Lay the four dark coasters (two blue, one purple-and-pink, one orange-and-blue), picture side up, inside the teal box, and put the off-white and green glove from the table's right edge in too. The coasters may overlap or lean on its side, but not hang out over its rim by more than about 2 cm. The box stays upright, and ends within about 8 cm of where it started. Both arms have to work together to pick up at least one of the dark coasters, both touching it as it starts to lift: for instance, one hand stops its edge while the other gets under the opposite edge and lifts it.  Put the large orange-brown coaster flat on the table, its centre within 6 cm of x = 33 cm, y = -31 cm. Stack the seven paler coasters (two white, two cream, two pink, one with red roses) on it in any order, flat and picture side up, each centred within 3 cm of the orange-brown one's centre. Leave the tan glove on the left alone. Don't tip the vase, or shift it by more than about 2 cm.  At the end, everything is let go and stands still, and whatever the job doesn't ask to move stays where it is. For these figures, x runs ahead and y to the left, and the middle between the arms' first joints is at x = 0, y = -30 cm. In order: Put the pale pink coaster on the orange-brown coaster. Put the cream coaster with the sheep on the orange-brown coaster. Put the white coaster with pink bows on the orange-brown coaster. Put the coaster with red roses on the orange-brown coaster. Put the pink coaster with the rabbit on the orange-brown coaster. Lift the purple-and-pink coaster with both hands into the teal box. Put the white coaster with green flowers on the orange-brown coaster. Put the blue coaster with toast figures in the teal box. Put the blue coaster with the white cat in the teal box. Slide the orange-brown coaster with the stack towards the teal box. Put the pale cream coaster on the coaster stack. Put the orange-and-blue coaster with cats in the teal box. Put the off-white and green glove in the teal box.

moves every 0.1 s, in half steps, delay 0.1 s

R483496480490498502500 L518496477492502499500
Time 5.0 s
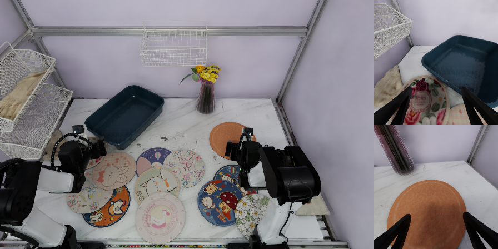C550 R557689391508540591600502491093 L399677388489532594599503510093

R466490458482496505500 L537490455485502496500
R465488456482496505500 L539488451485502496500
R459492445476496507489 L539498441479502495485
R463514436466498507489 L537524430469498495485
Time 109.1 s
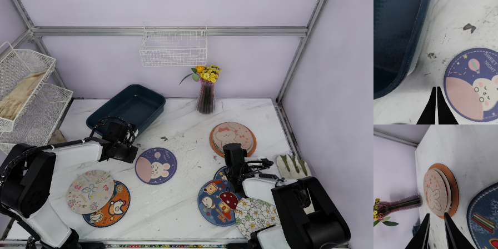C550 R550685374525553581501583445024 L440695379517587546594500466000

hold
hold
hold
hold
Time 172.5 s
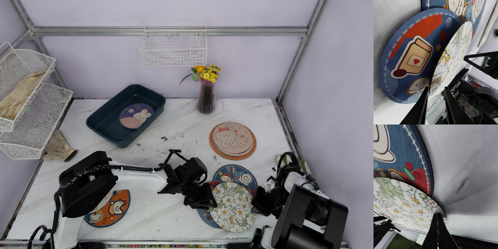C550 R558701321463593501580533450000 L522695323568571480571430494028

R491486497 L553388531511494439500
R491486497 L559394529512496448495
R491486497 L564396529516498453495
R491486497499500506500 L558406530517498461486
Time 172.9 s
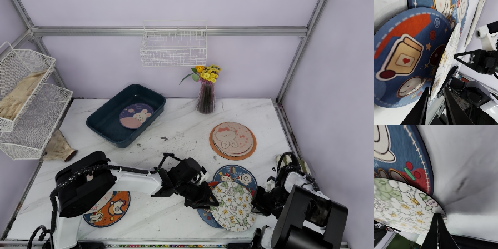C550 R558701321464593501581532450000 L525692323577560479561421498023

R491486497499500506500 L547422528516498467488
R491488497499500506500 L535436529515496473483
R493490500 L529446528516496477489
R498476504 L521454527513496484494
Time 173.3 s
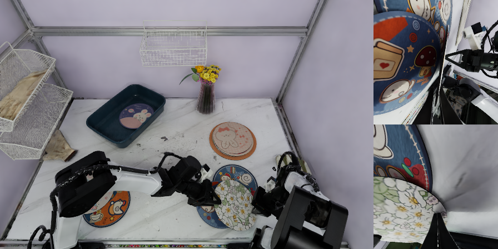C550 R559700320464593500581531450000 L529684323584549478549413493003

R502464506503500505500 L504486527507490500500
R525446504505500504500 L500480524504490499500
R543440506507500503500 L497474519503490500500
R546446500507500503500 L495470518503492500499
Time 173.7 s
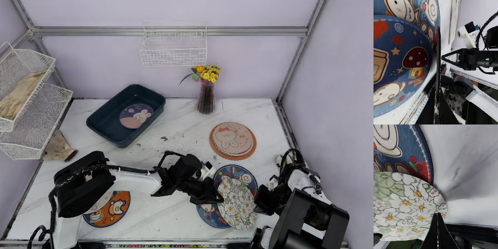C550 R562693321463593501579532448000 L529684323584549478549413493003

R545434491504494502500 L494432523505490494499
R547418484500492503500 L493392529508490487499
R534436489498492501500 L496398529508490487499
R515466490497492502500 L504408534513492484499
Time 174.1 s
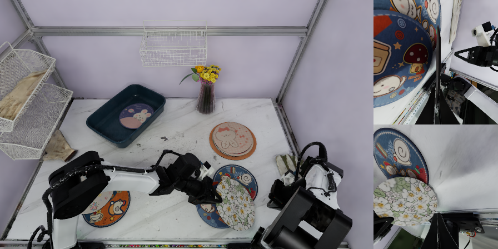C550 R571682321464593505578533448000 L527680322583551478551414497003

R495494486495492503500 L510424532513492484499
R496500491497494502500 L515432531513494484499
L517430532515494480499
L518426533517494479499
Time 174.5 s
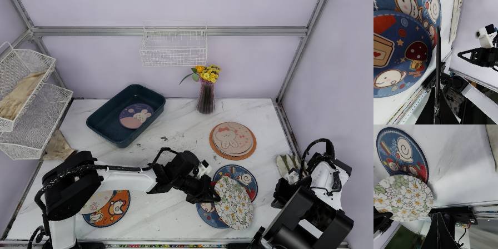C550 R570681319462592501579534449000 L526680322583552478553415498003

R502502503 L519428531515494480499
R502502503 L520436525513496481499
R502502503 L517458517511496488499
R502502503 L509486509505498494499
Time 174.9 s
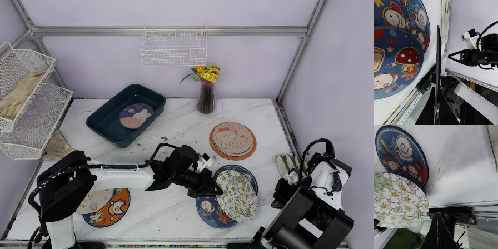C550 R570681319462592501580534450000 L528670326588545483545411494003

R502502503 L500506503
R502502503 L499510498
R502502503 L497510500
L496512498
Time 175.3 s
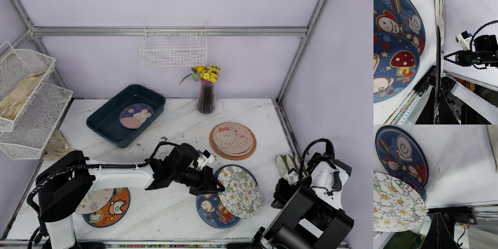C550 R570681319462592501580533450000 L529669327588544484544410493003

L498510497
L498510497
L496512498
L496510498
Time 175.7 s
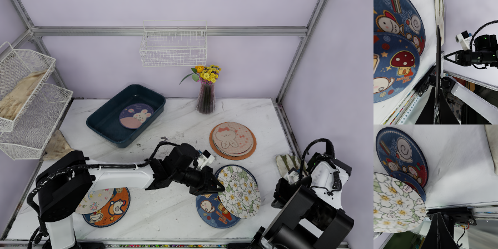C550 R570681319462593501580533450000 L528669327588545484544410493003

L496510498
L498510497
L499508498
L499508498
L499506498
L499506498
L500504500
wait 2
L506496530500492500499
L513490557500482497499
L515486560500482497499
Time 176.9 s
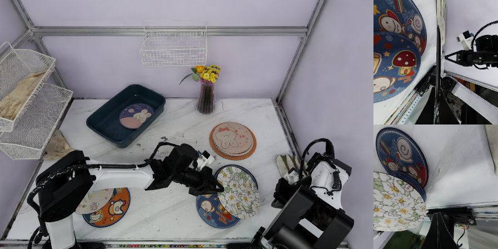C550 R570681319462593501580533450000 L528671329588546485545411494003

L521480576501476494499
L527474584501474492499
L530476596503470491499
L524478576501476492499
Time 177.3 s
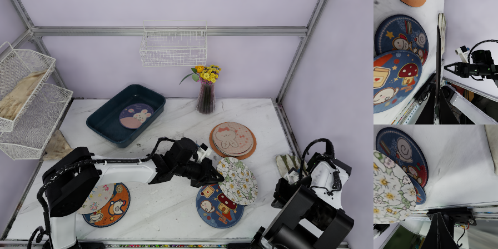C550 R570681319462593501580533450000 L530671340589545496545411499003

R480496502500494503500 L522480577503474491499
R462494505500488503500 L526482582502474489499
R447490508501486502500 L529482597504470488499
R457488505501492502500 L523482582502474489499
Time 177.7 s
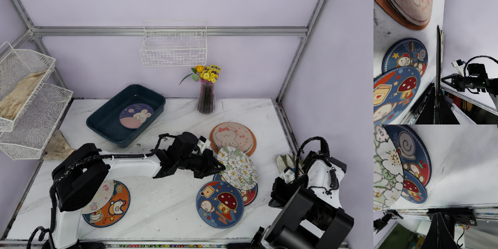C550 R566681320462593497584533457000 L533672351590543507543410504003

R450500508501492502500 L522482580502474489499
R438514509500490503500 L525482585502472489499
R423526512502484503500 L531484598504470488499
R447518518506492501500 L522486580503474491499
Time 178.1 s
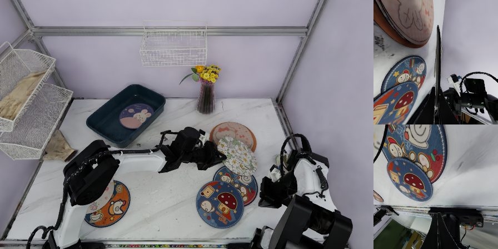C550 R556683320463592490588532466000 L536673363590541517540409508003

R460530523508494501500 L517492581503472491499
R464544525508492501500 L518494582502472489499
R457562523507484503500 L526496597504468488499
R466546524507488503500 L518494578504474488499
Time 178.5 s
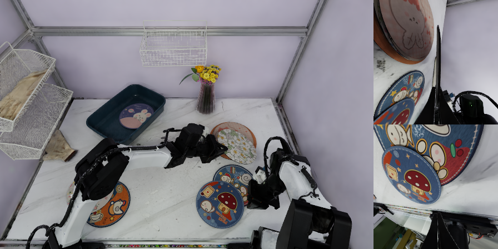C550 R549690320464592486591532475000 L539676374588539528537408512003

R483524529511498502500 L515504577505472489499
R496504529513506501500 L515510577504472488499
R498500521508506501500 L523516589505468487499
R496498512507504503500 L515510570502474489499
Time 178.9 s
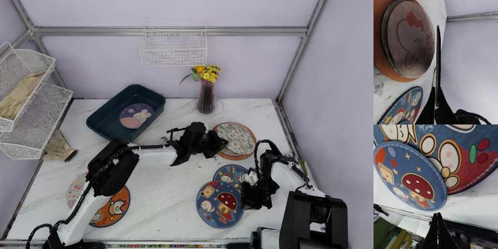C550 R547694322465593487592532478000 L541681385584537539533407515003

R497496509505504504500 L506514547503480491499
R496496508505502504500 L503512525503488491499
R497496507 L504514519503492493499
R497496507 L503520515501494494499
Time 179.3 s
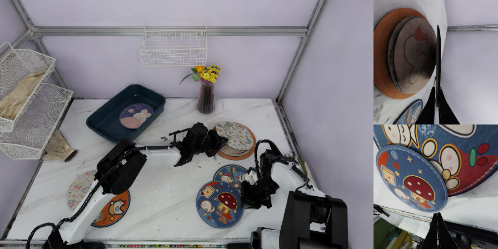C550 R547694323464592488592533478000 L542685389583534544530406516003

R501498504 L502512513500494497514
L502506510499494498513
L500518510491494511515
L497528507484496523506
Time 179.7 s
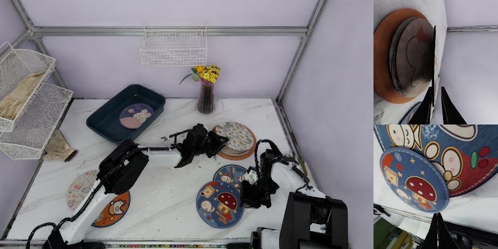C550 R547693323463592489591534478000 L542686390582535545530406517017

L500536507481496533509
L499542506479496536506
L481546494483498531500
L461550479486498525500
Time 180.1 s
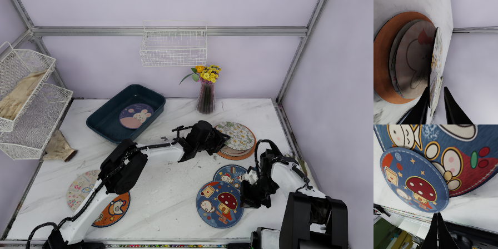C550 R547693323463592490591534478000 L543687391577546543541411523025

L449548469489498520500
L449520472494498512500
L447496473494498512500
L443504471490496514500
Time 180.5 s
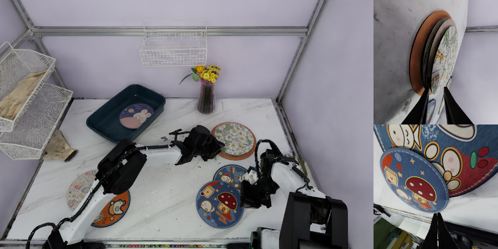C550 R547693323463592490591534477000 L535697386573556539549417528025

L461490483494496509500
L478456493500498503500
L488438501503498498500
L490430502505498497500
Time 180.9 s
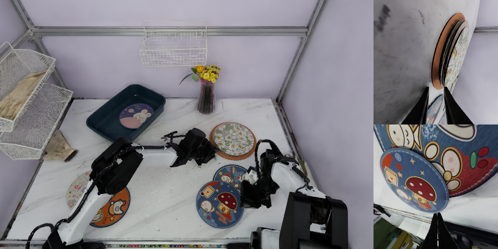C550 R547693323463592490591534477000 L531698383570560538552420531025

L492428503505498497500
L494436502505498497500
L494448502
L493452500
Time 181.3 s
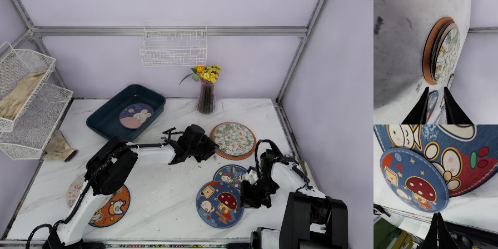C550 R547693323463592490591534477000 L530691383572558539550419529025

L493454500503498498500
L494448502
L494446502
L494454502
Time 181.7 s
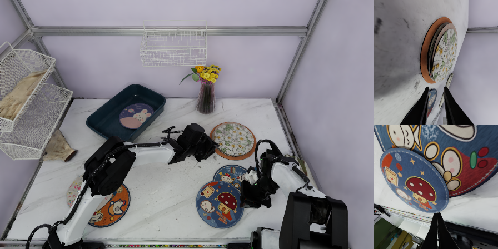C550 R547693323463592490591534477000 L530689383572558539550418529025

L494460502
L495466503
L495468503
L495466503
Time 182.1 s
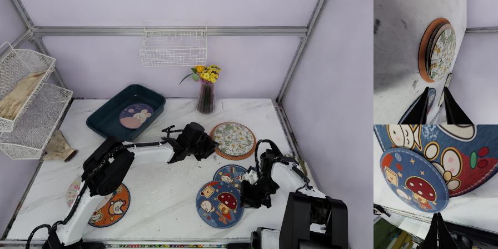C550 R547693323463592490591534478000 L530688383572558539550418529025

L495466503
L496468505
L498476504
L500490503
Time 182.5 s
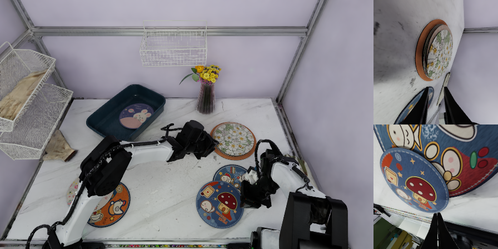C550 R547693323463592490591534478000 L530684383572556540549417528025

hold
hold
hold
hold
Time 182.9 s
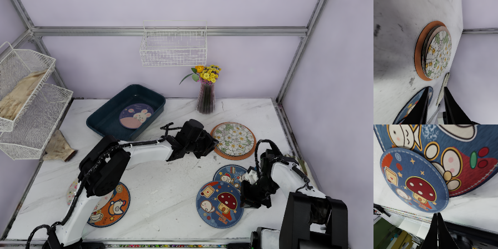C550 R547693323463592490591534478000 L529684384572557540549418529025

hold
R498514497 L495494482502506506500
R497530495 L486488463505514514500
R497530492 L475486437506524523500
R498520494 L469488417506530530500
R498510501 L467502404505536535500
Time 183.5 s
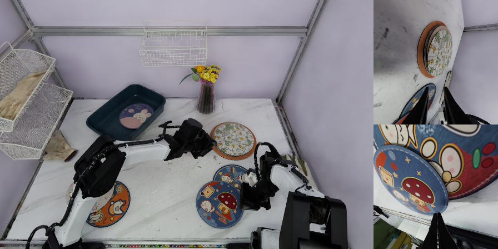C550 R547696322463592490591534478000 L525680380569561538557421523025

R497508500 L467518394505538538500
R498508497 L464536389503540542500
R498508497 L458544390504538544500
R498506494 L457546393504538544500
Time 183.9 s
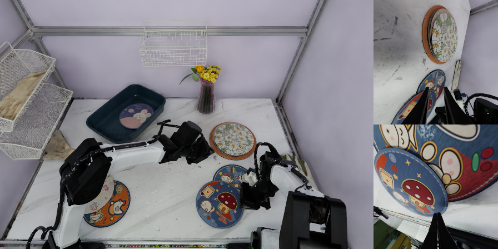C550 R547696323463593491591534478000 L521680366564571529572431508025

R498504494 L454546396505538543500
R498502497 L453548401505538543505
L451552405506536544505
L453558408506536544500
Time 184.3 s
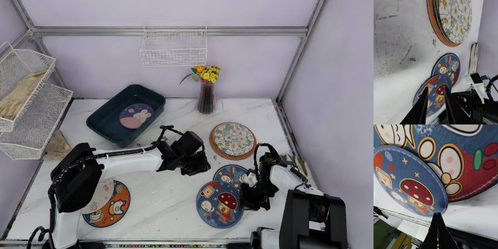C550 R547697322463592490591534478000 L516684352555581521584446491030

L453562411505536543500
L460550435504526534500
L463552447503522529500
L467548457504520527500
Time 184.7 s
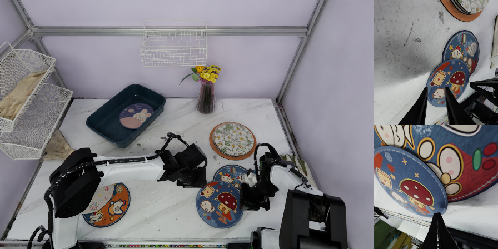C550 R547697322463592490591534477000 L511691342544588516589460477030

L470552457504520527500
L474548459502518523500
R500506497 L473548468499512520500
R500512497 L469550473497506517500
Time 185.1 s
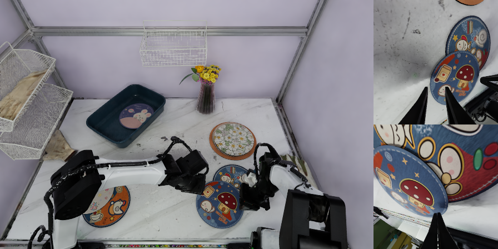C550 R546697322463592490591534477000 L510693338539591516589467469030

R500510497 L471548479498504514500
R501510502 L479544480496504512500
R501510504 L487538485497502507500
R501514504 L492538486499502506500
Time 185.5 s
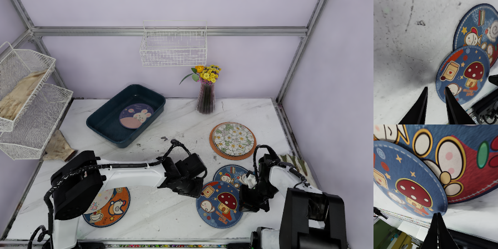C550 R546699322463592489591534477000 L507696337536592515590470468030

R501516504 L490542485497502507500
R501516504 L491542487497502507500
R502516506 L492544486497502507500
R502510506 L490544485496502508500
